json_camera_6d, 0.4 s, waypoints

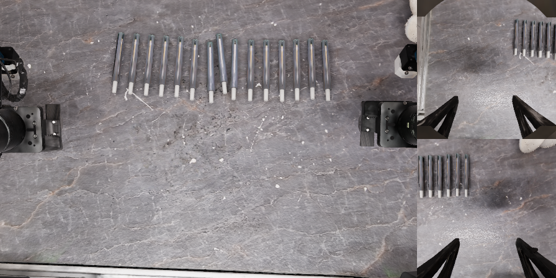R 298 -25 769, -1 -5 100, 100 1 1, 93. L -289 -25 758, -1 -14 99, 100 -1 0, 94. Camera 838, 0 -33 -94
{"right": {"position": [0.298, -0.025, 0.769], "rotation": [0.011, -0.999, -0.053, 1.000, 0.010, 0.009], "gripper": 0.093}, "left": {"position": [-0.289, -0.025, 0.758], "rotation": [-0.013, -0.990, -0.140, 1.000, -0.014, 0.004], "gripper": 0.094}}

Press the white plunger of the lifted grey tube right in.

{"right": {"position": [0.301, -0.034, 0.761], "rotation": [-0.014, -0.990, -0.143, 1.000, -0.014, 0.000], "gripper": 0.094}, "left": {"position": [-0.289, -0.025, 0.758], "rotation": [-0.013, -0.990, -0.140, 1.000, -0.014, 0.004], "gripper": 0.094}}
